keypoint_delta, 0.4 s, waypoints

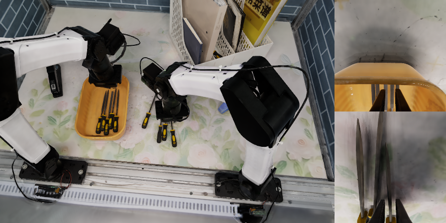R 16 697 301, 1 100 -5, 99 0 10, 16. L -198 655 418, 0 99 12, 100 0 1, 17. Camera 710, 0 90 43, 100 0 0

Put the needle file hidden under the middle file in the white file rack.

R499500500516500503484500500 L500500500496500500505500500
